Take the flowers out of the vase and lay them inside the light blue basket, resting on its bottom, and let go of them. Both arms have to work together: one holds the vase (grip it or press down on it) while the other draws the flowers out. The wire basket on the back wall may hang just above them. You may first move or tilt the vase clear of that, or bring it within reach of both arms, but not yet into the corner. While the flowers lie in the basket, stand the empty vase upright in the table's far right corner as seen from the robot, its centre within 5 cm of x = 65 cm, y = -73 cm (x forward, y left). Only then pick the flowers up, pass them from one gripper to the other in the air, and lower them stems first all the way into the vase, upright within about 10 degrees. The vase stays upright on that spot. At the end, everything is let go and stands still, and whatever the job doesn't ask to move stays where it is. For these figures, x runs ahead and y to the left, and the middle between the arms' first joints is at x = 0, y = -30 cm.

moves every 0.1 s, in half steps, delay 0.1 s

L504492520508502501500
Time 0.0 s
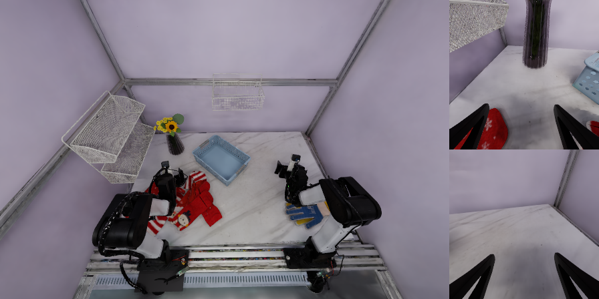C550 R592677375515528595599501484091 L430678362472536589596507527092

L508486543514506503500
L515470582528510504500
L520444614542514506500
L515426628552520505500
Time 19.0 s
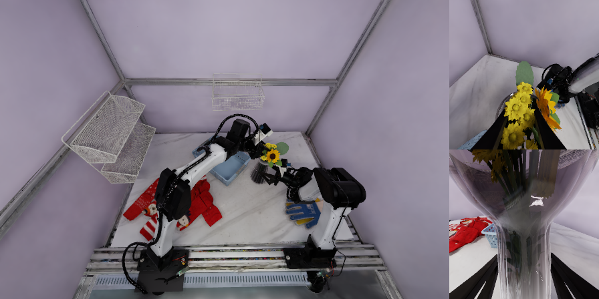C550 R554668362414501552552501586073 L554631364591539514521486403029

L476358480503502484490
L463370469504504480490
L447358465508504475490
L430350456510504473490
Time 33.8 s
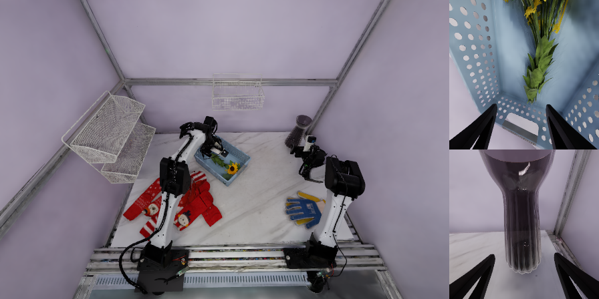C550 R620673410501509600600501499091 L488679395519595525442531424068

R494442449512496499500 L504582500491506507500
R495444461512496499500 L508576499493506505500
R497444470512496499500 L510572501496506504500
R496448480512496499500 L510560501496506504500
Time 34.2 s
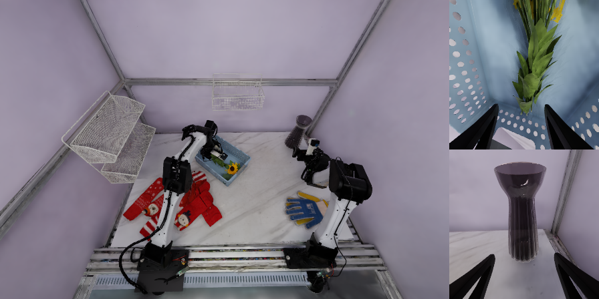C550 R620670402501508600600501499091 L488687396516596522442527423064

R497454488510498499500 L506550497496506504500
R497458492510498499500 L507542493494506503500
R497460492510498501500 L507538493494506503500
R497458492510498501500 L507538491494506503500
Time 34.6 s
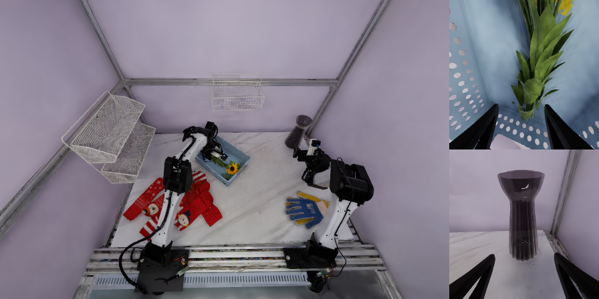C550 R620669401501506600600500499091 L488689396516596522442528424064

R497460492508498501500 L505536490494506503500
R497464494508498501500 L503532492496504502500
R500476496506498501500 L503522494
R500492498 L502512496
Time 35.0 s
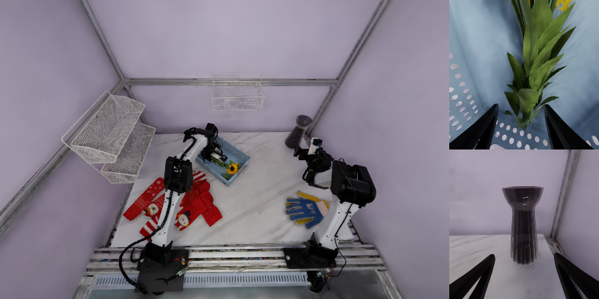C550 R620664401500502600600500500091 L487693396516597520440525424064

R500506498 L504500500
R500508500 L504498500
R498506500 L504498498
R500506500 L502498496
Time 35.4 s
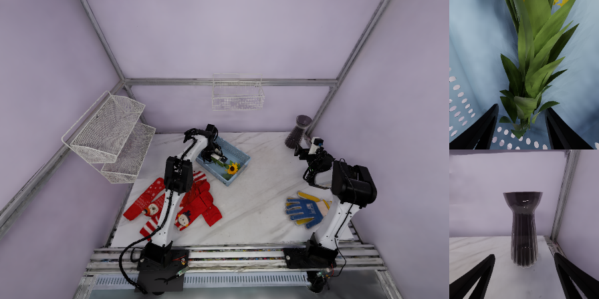C550 R620663400499502600600500501091 L488694396516597520440525424064

R500506500 L502498496
R500506500 L502498496
R500506500 L502498496
R500506500 L500498496
R500506500
R500506500
R500504500
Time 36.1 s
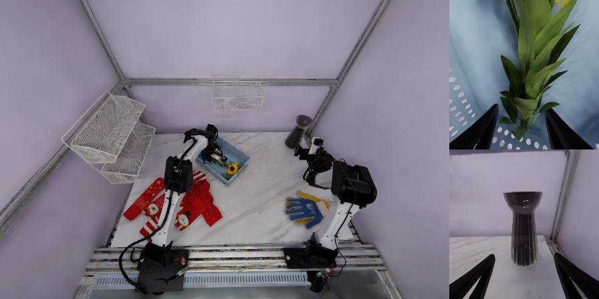C550 R620663400499502600600500501091 L488694396516597520440526424064

R500504500
R500504500
R500504500 L500498498498502500460
L502498498498502500460
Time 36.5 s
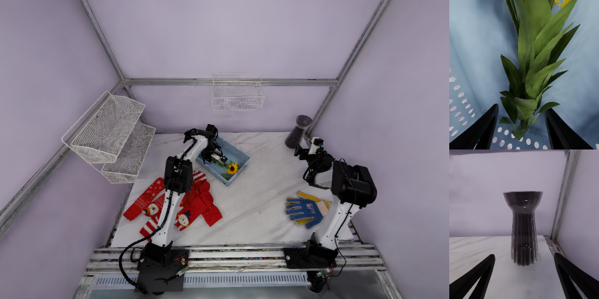C550 R620664400499502600600500501091 L488694396516597520440526424054

L502496502500500500460
L500496502500498500466
L500496502500498500466
L500496502500498500466
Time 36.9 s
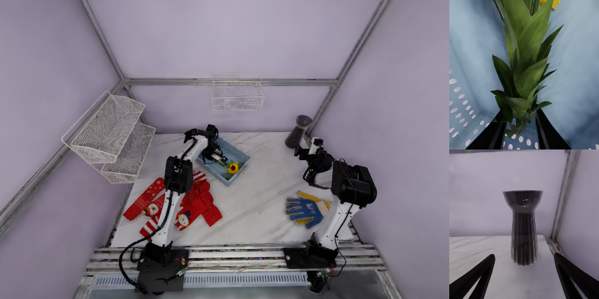C550 R620664400499502600600501501091 L488694395516597520439525425036

R487488493498498500500 L500474504504498496490
R473474486496496500500 L499454506509500493490
R445442469492492499500 L500422504513500489490
R425404459492488497500 L500388504518500483490
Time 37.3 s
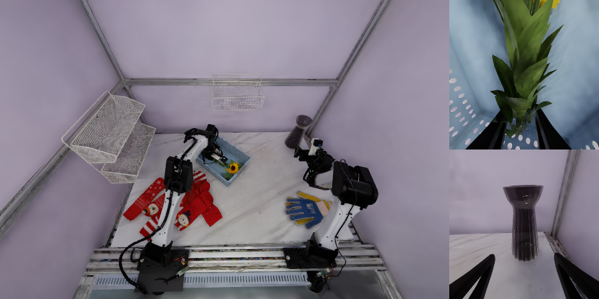C550 R619665398499506600600502501091 L488693395516597519439525425035

R402382451490482497500 L498348500524500478490
R396386449486480497500 L498322500530500475490
R398412445478482498500 L498328496527494468490
R399436441472482500500 L500346498521488464490
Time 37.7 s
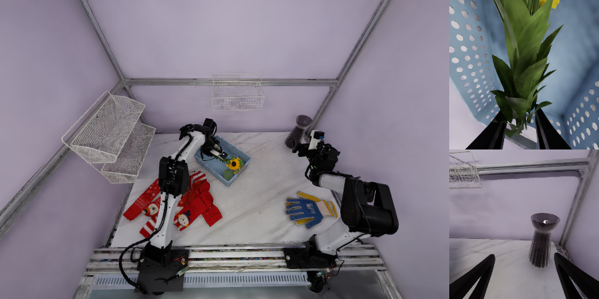C550 R604641391489505599599501511091 L489677394522594526441535427035

R401444441468484499500 L517368491509474449490
R405434441470484497500 L535380485501464438490
R407416444474484496500 L552386475496458427490
R407408442476486496500 L563380469499456420490
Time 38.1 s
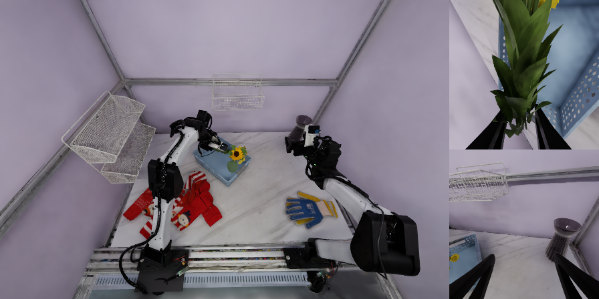C550 R586628381478515596597503522091 L491661391537587531458546422035

R407412438476486496500 L571376468501456416490
R407418436474486496500 L577374469504456412490
R412420432474486496500 L585376469506458410490
R414418432474488496500 L585380467506458408490
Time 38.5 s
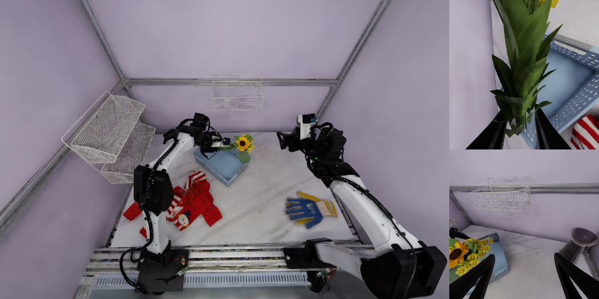C550 R569611372467522592594504533091 L499652382555575536494547412035

R414416428476488498500 L581378469508458408490
R416414428476488498500 L577374471508456406490
R416420432476488498500 L573368472510456405490
R415430438474488496500 L567364472512456405490
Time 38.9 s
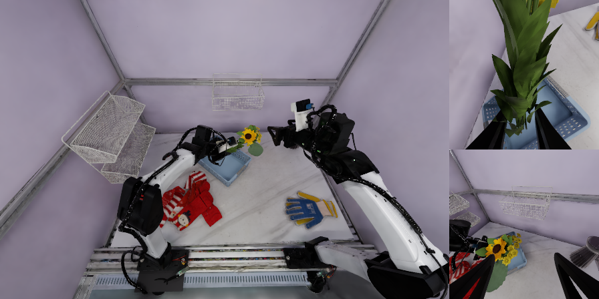C550 R552592360457527586590506544091 L511647372569556545528536411035

R423444443474490496500 L556362475512454407490
R433450446476492496500 L548362476514452407490
R454468458480498496500 L536366483516456413490
R467480467484500497500 L521370486517458419490
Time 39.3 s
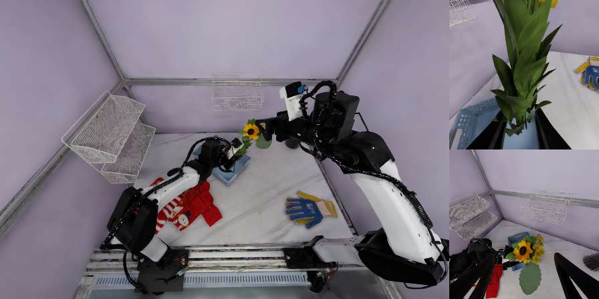C550 R537577351448533579585510552091 L523642363575535556554516417035

R482496478488502495500 L504378496518464433490
R489498487490502495500 L492384501519470443490
R494500495494504497500 L483394507522478456490
L479406506521482466490
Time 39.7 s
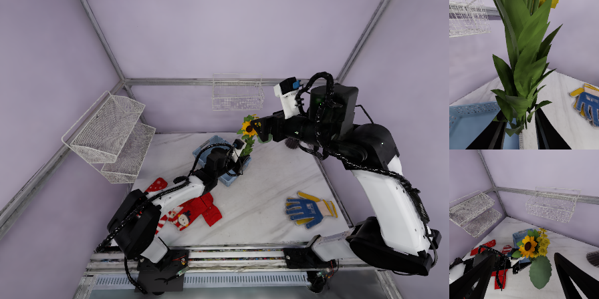C550 R534575347447538576584511553091 L528636361573520565566502425035

L480418504520486474490
R498496502 L482424500520490480490
R498492502 L482428498520492482490
R498492502 L482430498522494482490
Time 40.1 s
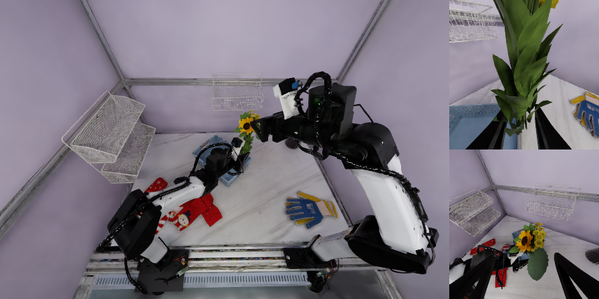C550 R534576347449540576585511552091 L527634362571516568569499428035

R498492502 L486434499520494484490
L490448501517496487490
L496466502511498491490
L498482502507500495490
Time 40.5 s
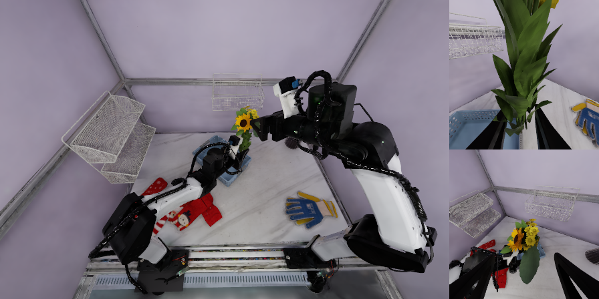C550 R533575347449539577585511551091 L525627361570507571571500429035

L500496502
hold
L500504500
L500506500
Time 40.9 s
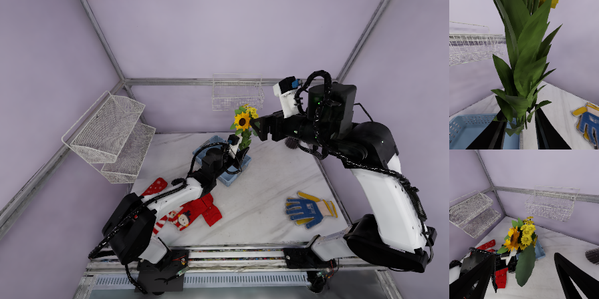C550 R533575347449539577585511551091 L525624361570503571571500430035

L502506500
L502506498
L502506500
L500506500
L500506500
L502506500
R490512521500500504496 L502506500
R478524544499502506500 L502504500
R464536569499504510491 L502504500
R454544586497504512493 L500504500
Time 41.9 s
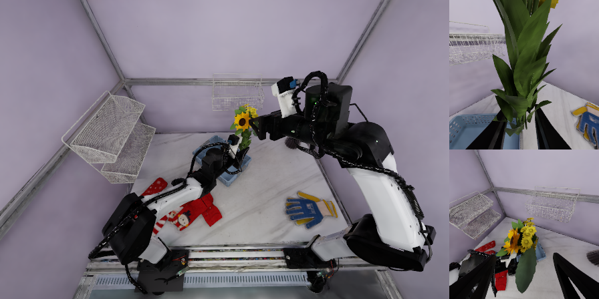C550 R532577349449539577585512551086 L525625361570503571571500430035

R457536581499502510493 L500504500
R462524567501502508500 L502504500
R479508538503500506500 L502504500
R490496519503500506500
